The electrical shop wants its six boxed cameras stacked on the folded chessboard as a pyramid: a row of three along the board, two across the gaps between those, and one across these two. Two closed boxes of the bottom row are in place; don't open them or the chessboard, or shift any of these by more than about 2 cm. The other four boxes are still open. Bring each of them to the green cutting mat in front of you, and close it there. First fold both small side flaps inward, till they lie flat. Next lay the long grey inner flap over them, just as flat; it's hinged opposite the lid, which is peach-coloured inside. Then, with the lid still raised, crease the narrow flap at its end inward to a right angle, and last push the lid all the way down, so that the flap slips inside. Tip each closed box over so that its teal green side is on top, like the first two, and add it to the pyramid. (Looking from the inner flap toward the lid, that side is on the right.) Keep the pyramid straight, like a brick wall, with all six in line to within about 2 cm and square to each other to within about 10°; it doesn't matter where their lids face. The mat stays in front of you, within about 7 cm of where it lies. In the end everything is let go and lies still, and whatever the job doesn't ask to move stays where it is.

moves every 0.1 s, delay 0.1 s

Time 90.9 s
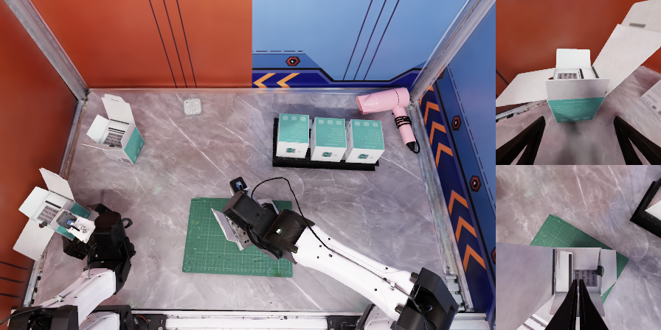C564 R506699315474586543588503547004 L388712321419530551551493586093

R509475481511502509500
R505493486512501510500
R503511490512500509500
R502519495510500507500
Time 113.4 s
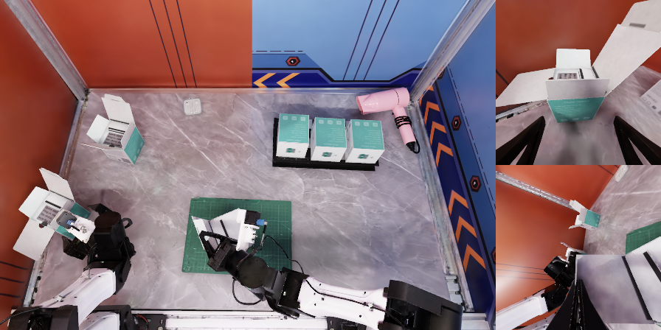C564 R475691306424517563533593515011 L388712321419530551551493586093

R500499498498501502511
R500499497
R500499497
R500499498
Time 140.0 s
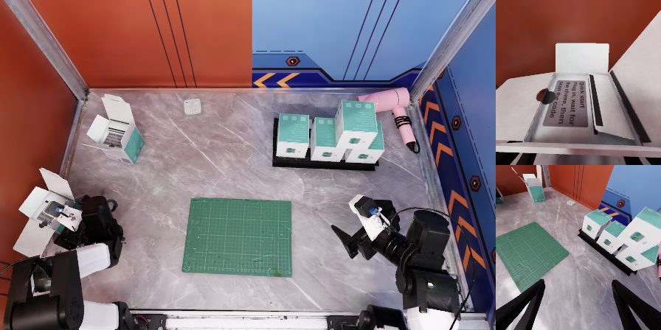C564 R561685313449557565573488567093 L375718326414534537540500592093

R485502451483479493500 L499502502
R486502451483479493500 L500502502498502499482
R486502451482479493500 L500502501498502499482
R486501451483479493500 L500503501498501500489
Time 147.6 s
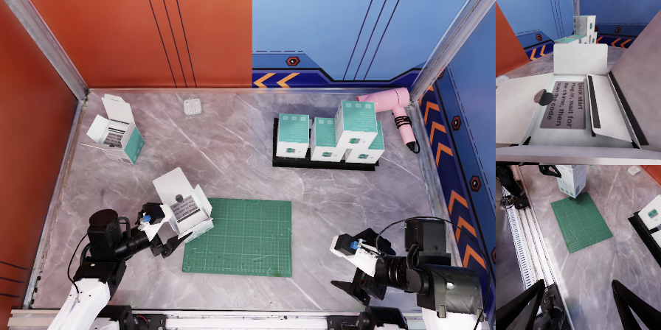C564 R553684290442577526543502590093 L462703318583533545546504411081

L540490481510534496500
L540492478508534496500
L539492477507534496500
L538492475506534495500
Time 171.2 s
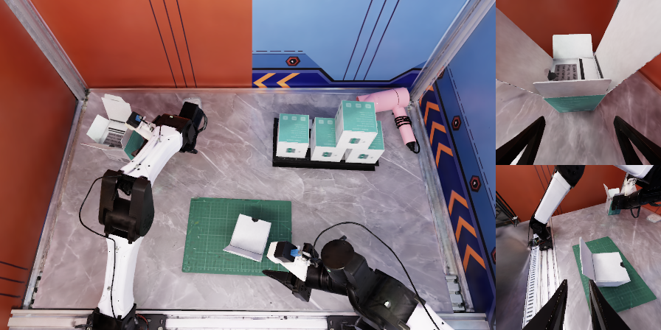C564 R512685289415548522531511594030 L422713383419550530535499594093

hold
R487495507502500503500
R475491514504501505500
R472489517504502506500
R470496515502501503494
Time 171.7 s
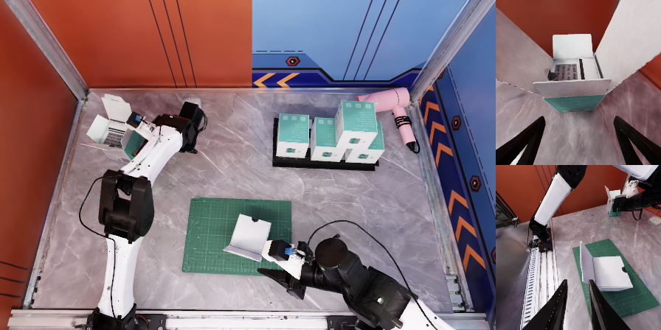C564 R507687291415549521530511595030 L422713383419550530535499594093

R469499512500500500494
R477495508
R487493506
R496489505502501503500
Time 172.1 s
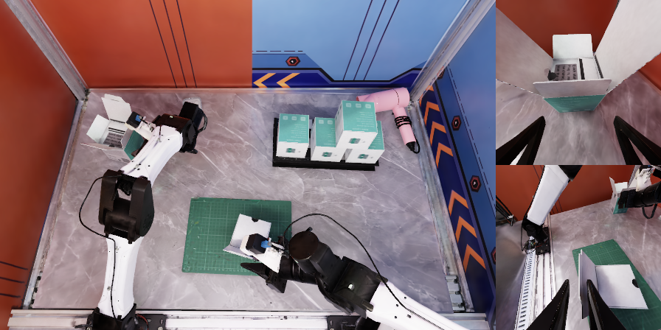C564 R500690293416551520530512595025 L422713383419550530535499594093

R498488503502501503500
R499489506498501504482
R501490509494502505482
R501491507494501504491
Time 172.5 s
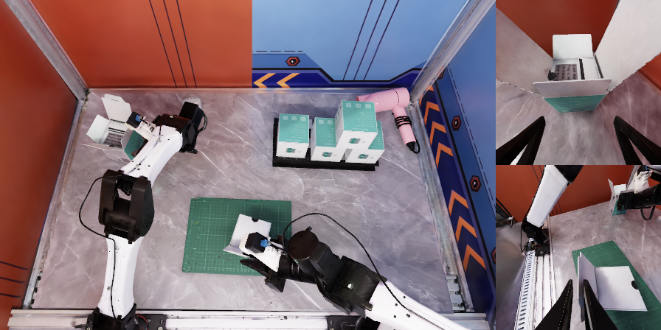C564 R500688294416550520530513594004 L422713383419550530535499594093

R500494504496500503500
R497495497492498504500
R496494494487497506500
R495493492483497508500
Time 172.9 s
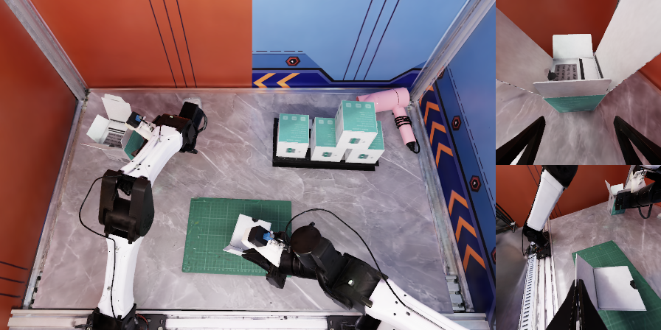C564 R500688295415549518531520593003 L422713383419550530535499594093

R494492490481497510500
R494492490479497511500
R494493491477497512500
R496497492475497511500
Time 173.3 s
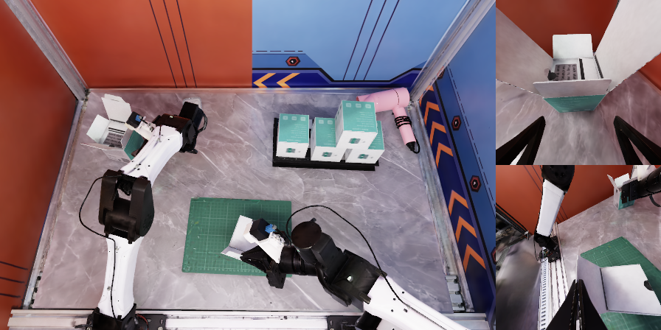C564 R499687293411544510529539587003 L422713383419550530535499594093

R497500491474496511500
R497500491474496511500
R497500491474496512500
R498499492474496512500
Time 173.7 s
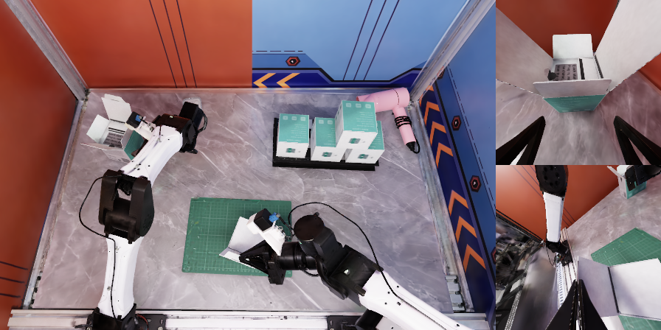C564 R498689292407537501525562575003 L422713383419550530535499594093

R498498492475496512500
R501506494477497508500
R503513495479498505500
R503512495486498503500
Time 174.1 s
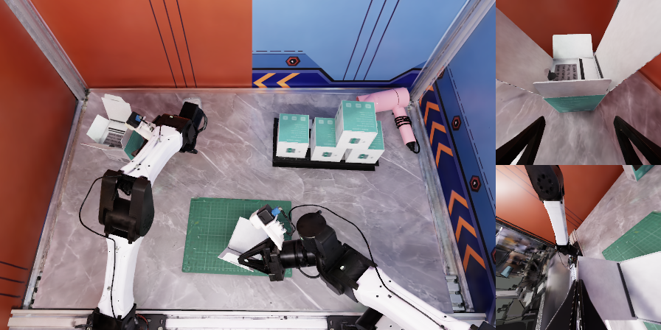C564 R497691291404527492518580558003 L422713383419550530535499594093

R503509496491499501500
R504508498495499500520
R504507498496499499520
R504508498497499499511
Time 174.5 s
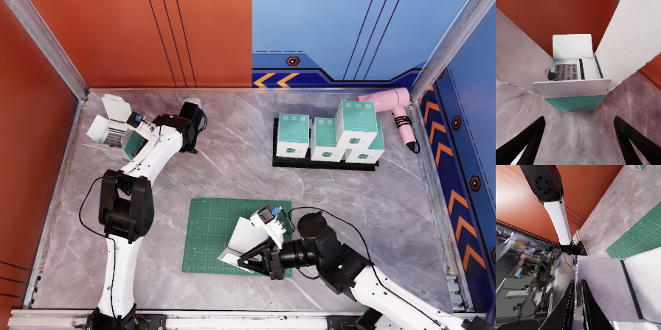C564 R497691291404525491517582555021 L422713383419550530535499594093

R504508498497499499500
R503507499
R502505499
R514505493503498497500
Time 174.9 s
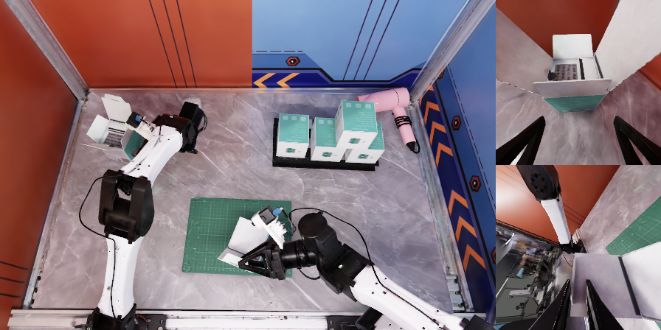C564 R498693290404526490517583552022 L422713383419550530535499594093

R527508487506496494500
R534509483508496492500
R539504487514498493500
R542503492517501492500
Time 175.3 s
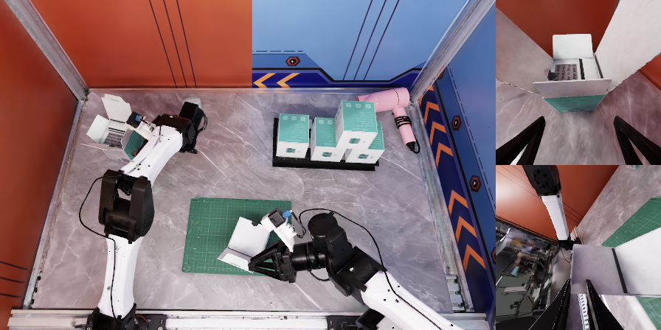C564 R506692289405530492519578559022 L422713383419550530535499594093

R529511495519502491500
R513519492520500489500
R501529489519499487491
R499532490519500486491
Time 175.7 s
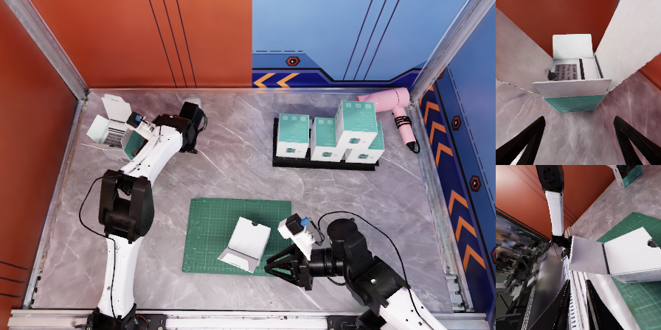C564 R512695287407536499525564573018 L422713383419550530535499594093

R499529494520501487491
R499525497521502489495
R500517501517503491500
R500511500513502494500
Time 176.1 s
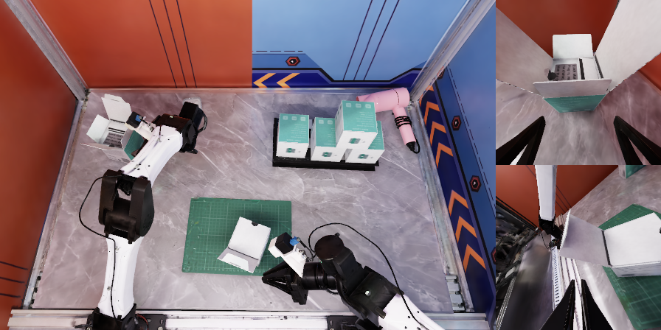C564 R511703283412547503529550581008 L422713383419550530535499594093

R500505500510501497500
R499505496508499498500
R499505495507498498500
R498503495506498498500
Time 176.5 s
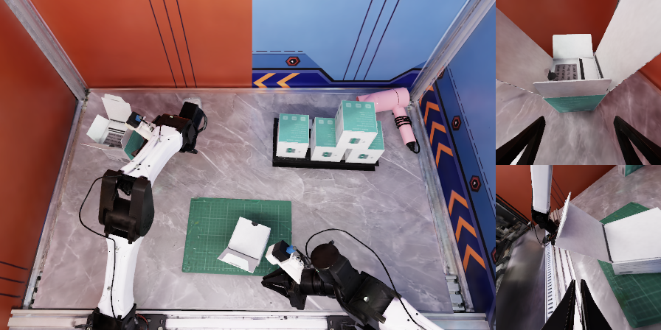C564 R511706281413550504530545584008 L422713383419550530535499594093

R498502495506498499500
R498502495506498499500
R499502495505498499500
R499500498505499499500
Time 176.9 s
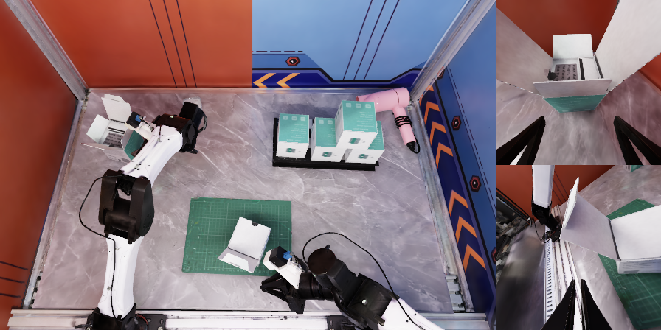C564 R510707279414551503528543585008 L422713383419550530535499594093

R500498500505500500500
R500498501505500500500
R500498501504500500500
R500498501504500500500
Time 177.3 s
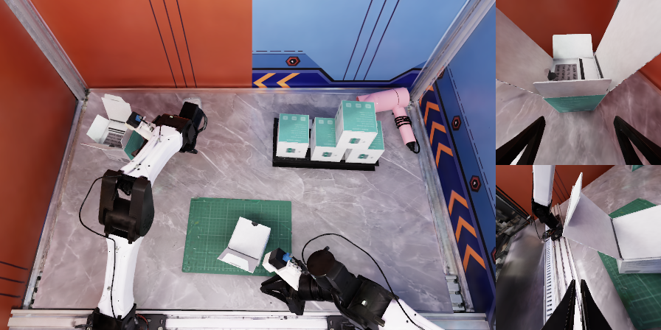C564 R510707279414551503528543586008 L422713383419550530535499594093

R500498501504500500500
R500498501503500500500
hold
hold
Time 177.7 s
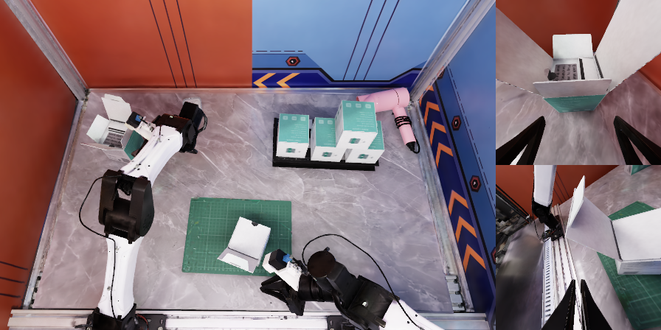C564 R510707279414551504528540587008 L422713383419550530535499594093

hold
hold
hold
R492488501500506503500
R484476503501513506500
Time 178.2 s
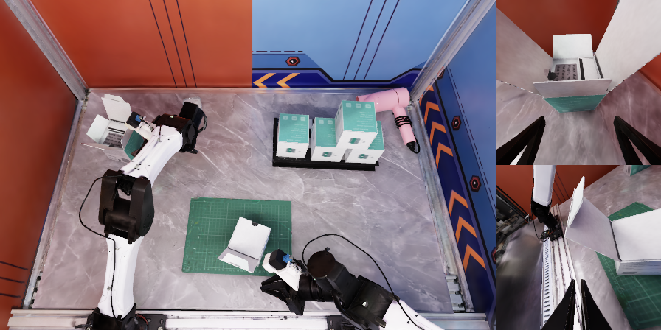C564 R510707279414552505529539587008 L422713383419550530535499594093

R473477506500510506500
R466480515500507505500
R467494517499503499500
R472509512498499493500
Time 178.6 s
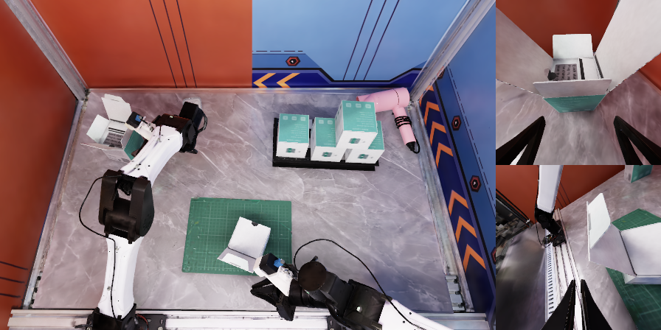C564 R502705279415552508532539586008 L422713383419550530535499594093

R490503518500496488500
R505490528502493485500
R512484538504493483500
R517492538503492479500
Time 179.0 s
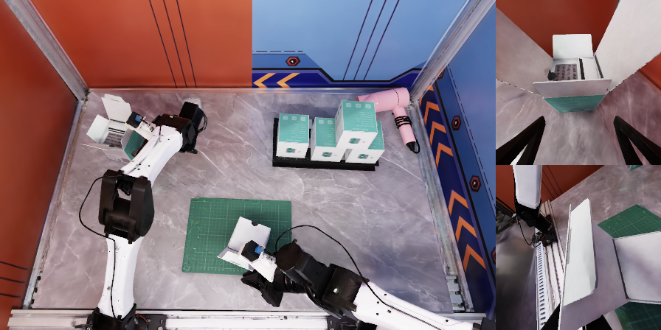C564 R500703289422562509536533587008 L422713383419550530535499594093

R516505522500491481500
R517506516497492482500
R517501514497493485500
R515492524500496486500
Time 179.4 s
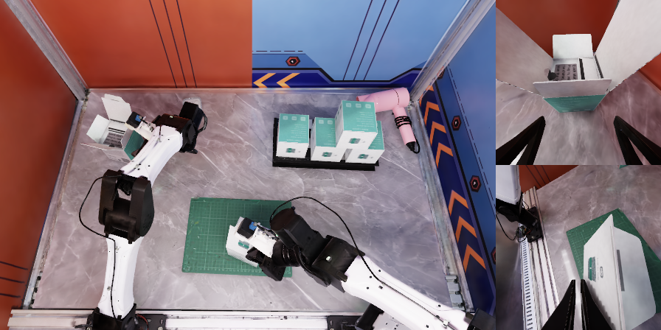C564 R504702299433574507536524590008 L422713383419550530535499594093

R514489531503498486500
R513495522501499488500
R513511522501500484500
R514526524501501479500
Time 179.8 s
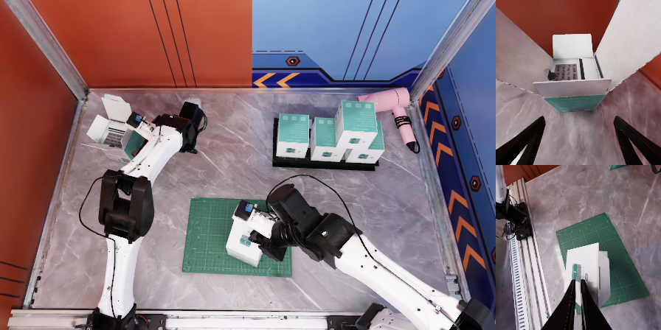C564 R505697308440579510536516592008 L422713383419550530535499594093

R507532522501500477500
R502532518501498477500
R501523512500498482500
R500516508500498486500
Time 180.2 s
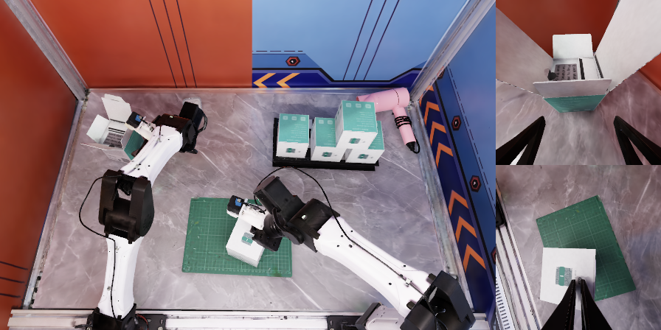C564 R505706314457590510537507593008 L422713383419550530535499594093

R505512509499501491500
R509511511497503493500
R506508505497502496500
R503506500498500497500
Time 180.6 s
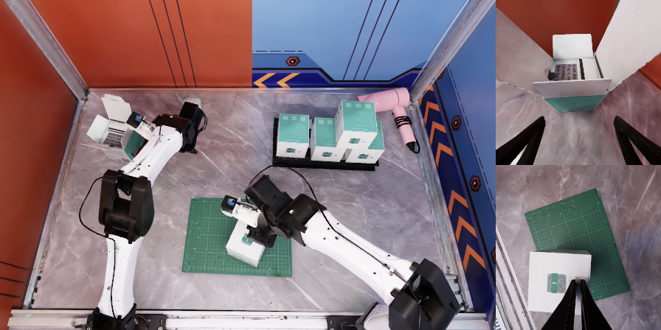C564 R505708317462592512537504593008 L422713383419550530535499594093

R508504491494501490509
R513502485491503483509
R517499481489504478519
R522498477488505475514
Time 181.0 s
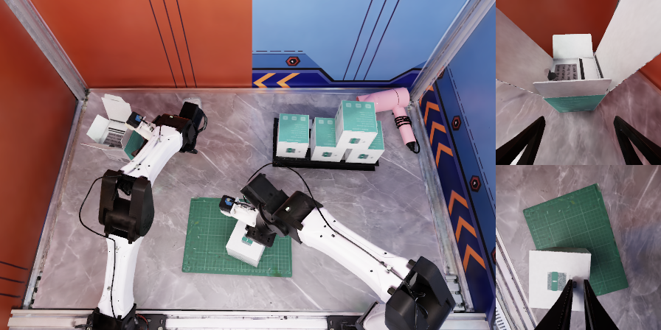C564 R505706315469595509537503593022 L422713383419550530535499594093

R521499477488505474540
R517499479487505474533
R509500485490503480540
R507502489492503485533
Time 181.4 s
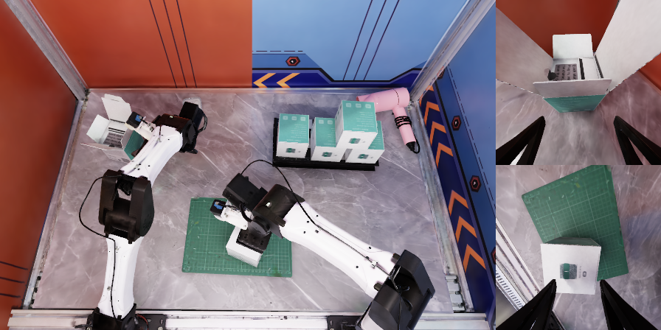C564 R504704311486599503537503593071 L422713383419550530535499594093

R507502492494502489522
R505501495495502492506
R502501496496502493500
R500502496497501494500
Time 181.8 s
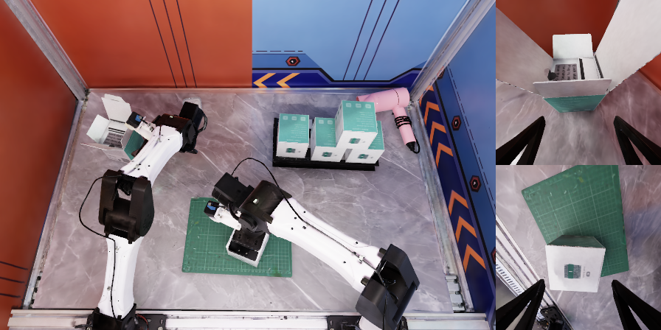C564 R503703311490600501537502593093 L422713383419550530535499594093

R499502496497501494500
R501502497496501494500
R503503497496502495500
R506504496496503495500
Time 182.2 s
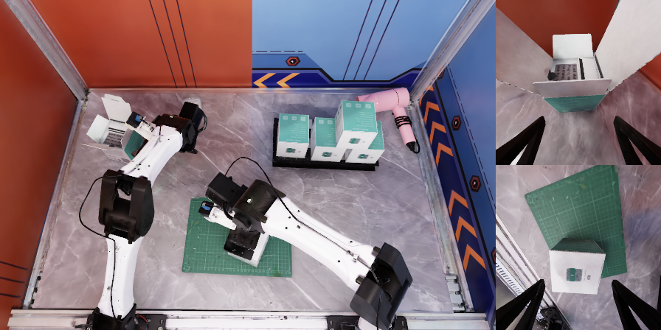C564 R500702312491600502535502593093 L422713383419550530535499594093

R508505495496503495500
R508505495496503495500
R508505495496503495500
R506505496496502495500
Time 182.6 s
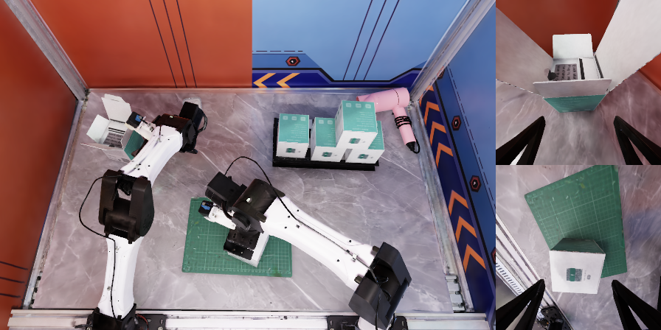C564 R501702311492600501536502593093 L422713383419550530535499594093

R504503498498502497500
R502501499
hold
hold
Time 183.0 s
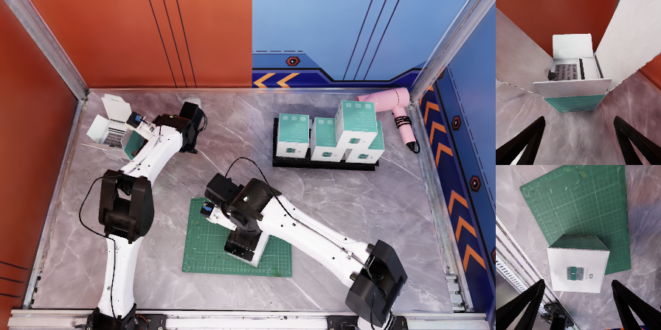C564 R502704310495600498538503592093 L422713383419550530535499594093

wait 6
R500505499499499498500
R499512498497499496500
R499512498497499497500
R499512498497499497500
R499509499498499497500
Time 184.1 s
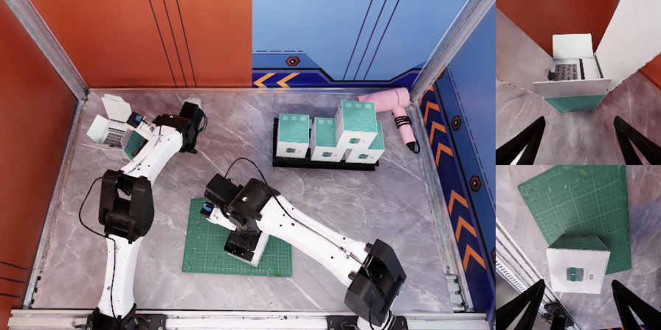C564 R502705310496600498538503592093 L422713383419550530535499594093

R500508499498499498500
R499508499498499498500
R499508499498499498500
R499511499498499497500
R500512499497499497500
R495512503499501499500
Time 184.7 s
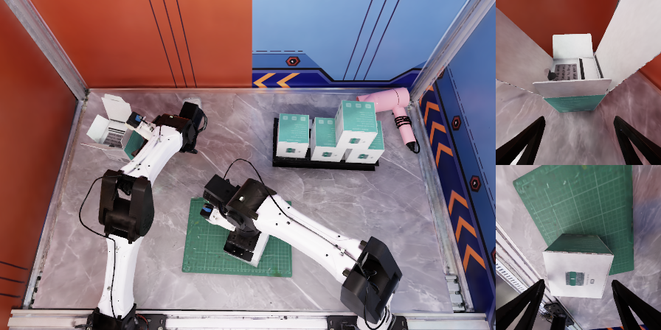C564 R502708310499600496538504592093 L422713383419550530535499594093

R491511507501502501500
R493517506503504502500
R496522503504506502500
R501519499502505501500
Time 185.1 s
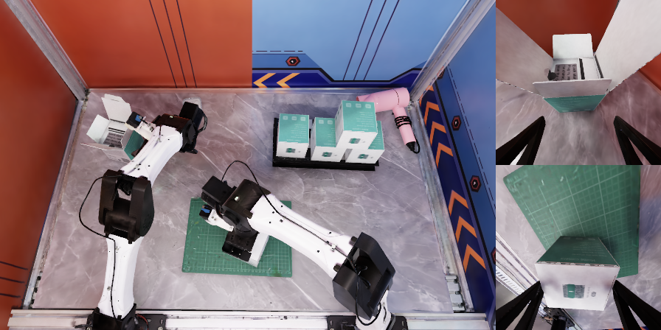C564 R502713310500600495540504592093 L422713383419550530535499594093

R502509498501503500500
R499499501502502502500
R499497502502501502500
R500497501502501502482
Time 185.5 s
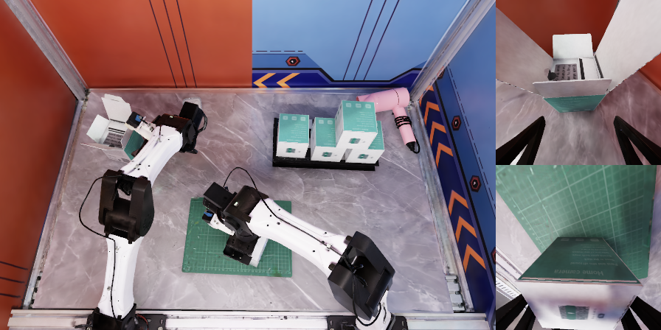C564 R502716310502600495542504591093 L422713383419550530535499594093

R500497501502501502482
R500496501502501501489
R501496500501501501494
R505495497500501499494
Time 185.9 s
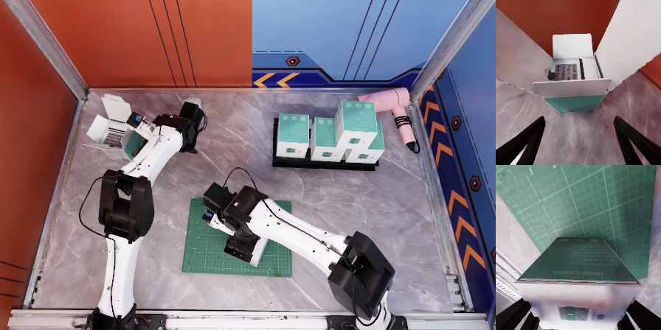C564 R502716310502600495542504591081 L422713383419550530535499594093

R509494494499501497494
R504481498500500499504
R499467501501500502500
R498468501
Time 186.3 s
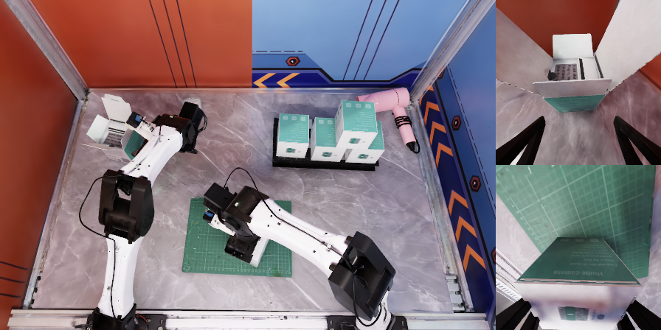C564 R504715309503600494543504590081 L422713383419550530535499594093

R495472503502499503500
R498481501
R500484500
R499484501
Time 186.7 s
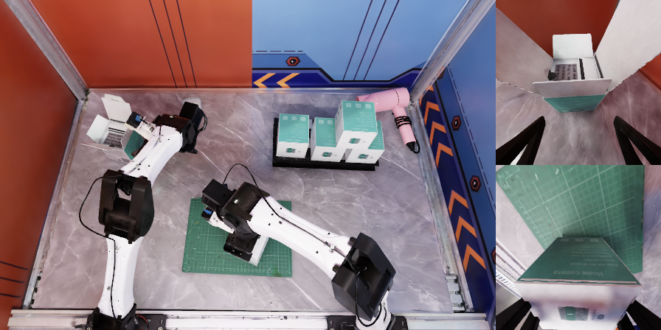C564 R503712309502600495543504590081 L422713383419550530535499594093

R498485502502500503500
R497487502502500503500
R499490501
R499493500
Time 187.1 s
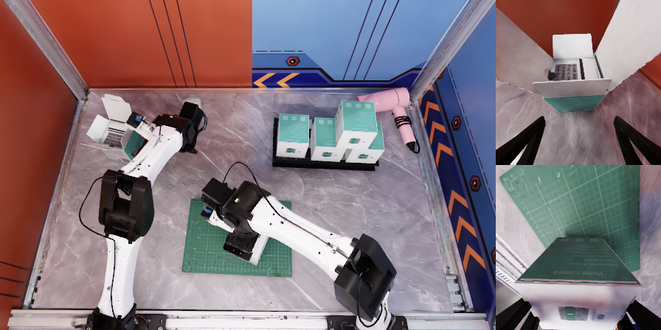C564 R502709310501600496543503590081 L422713383419550530535499594093

R499495500
R500498500
hold
hold
